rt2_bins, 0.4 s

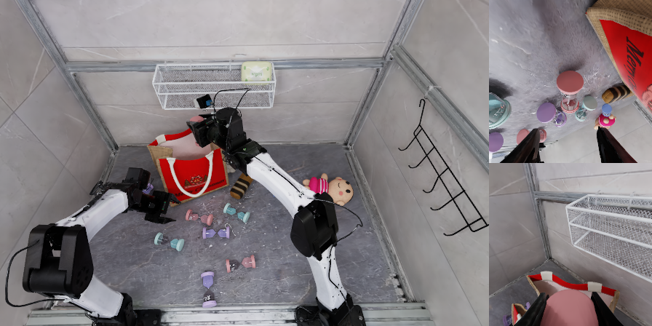R 503 97 369, 71 69 -14, 69 -72 -5, 42. L 330 196 101, 21 -54 -82, 89 -24 39, 55. Camera -110 -51 897, 64 -1 -77, -2 -100 -1

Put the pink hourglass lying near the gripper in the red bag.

0 158 148 109 128 133 124 255 128 128 128 128 128 128 97
